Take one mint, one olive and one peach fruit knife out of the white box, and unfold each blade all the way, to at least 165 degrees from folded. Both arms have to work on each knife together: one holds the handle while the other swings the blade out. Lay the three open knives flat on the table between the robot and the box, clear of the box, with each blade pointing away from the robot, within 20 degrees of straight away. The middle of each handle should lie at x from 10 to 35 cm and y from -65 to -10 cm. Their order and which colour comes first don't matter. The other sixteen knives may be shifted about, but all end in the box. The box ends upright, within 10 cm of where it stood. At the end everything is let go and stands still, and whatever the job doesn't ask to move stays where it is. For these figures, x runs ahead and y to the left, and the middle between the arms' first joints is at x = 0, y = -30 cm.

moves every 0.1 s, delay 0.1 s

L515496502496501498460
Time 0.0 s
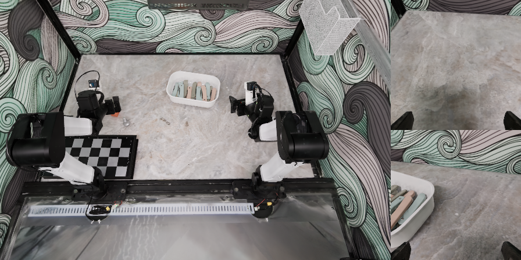C562 R552685392474531591596500527093 L404693390492551585599497511093

L529493504493502496460
L533489506492503495471
L534483508492501495491
L533486505490499495495
L536488503488499495500
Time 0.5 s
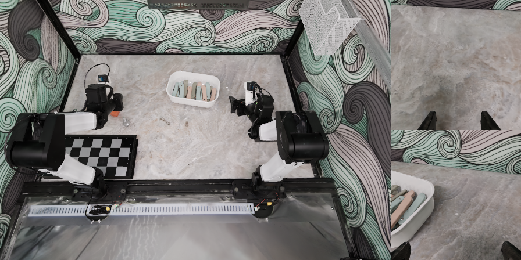C562 R552685392474531591596500527093 L418690393500559581600494505046

L529492500490499496500
L526494500489498497500
L528496500487498498500
L535494503486498498500
L530496502488499498500
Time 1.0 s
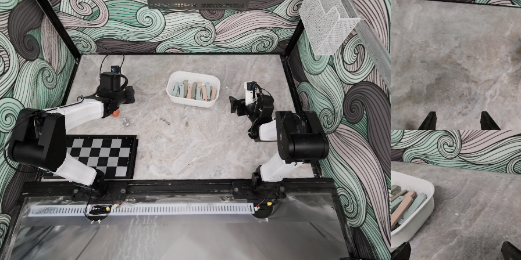C562 R552685392474531591596500527093 L433684395506568573599489501046

L528500499488498500500
L529503498486497501500
L535500501486498502500
L529498501489498502500
L526501500489497503500
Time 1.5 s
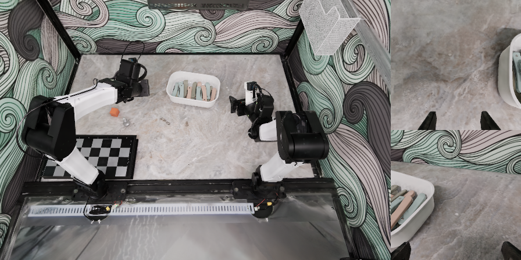C562 R552685392474531591596500527093 L449682398510576564599488499046

L527505499488497504500
L534506501487498505500
L528505499489498505500
L527504498489498505500
L526505498488497506500
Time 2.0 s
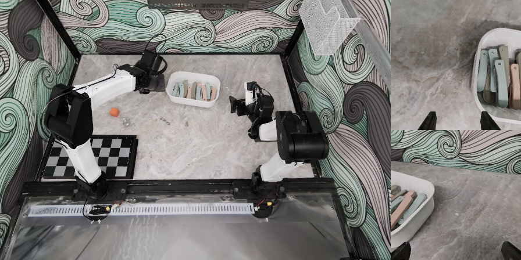C562 R552685392474531591596500527093 L464682400509583555600491499046

L533505501487498507500
L526506498489498506500
L522509495489499506500
L515510493489498507500
L517509497490498506500
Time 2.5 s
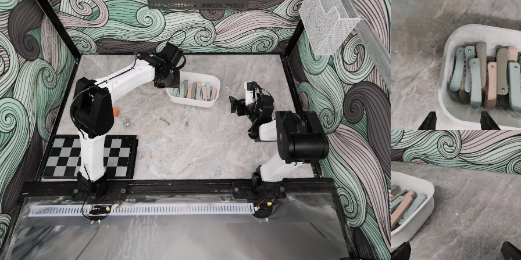C562 R552685392474531591596500527093 L478682403507589546600494498046

L514509496491498506500
L511509493491499506500
L505508492493499505500
L502509494494498505500
L501510494495498504500
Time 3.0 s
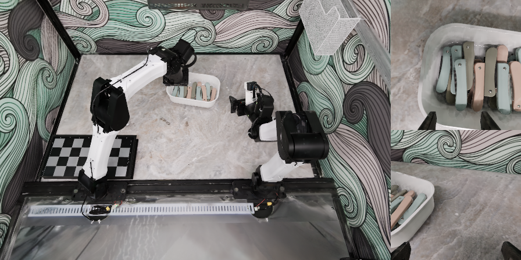C562 R552685392474531591596500527093 L484683404504592540600496498046

L504510496496499504500
L505511496496499503500
L505510497496499503500
L505509497497499503500
L502508497497499503500
